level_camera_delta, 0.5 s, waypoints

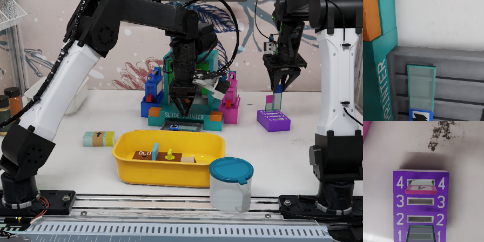R 269 347 1114, -5 96 26, 98 0 20, 26. L 12 390 1059, 4 99 15, -19 15 -97, 36. Camera 467, 0 37 93, 100 0 0

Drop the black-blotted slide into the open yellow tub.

R498512500499500500494 L500500500501500500499
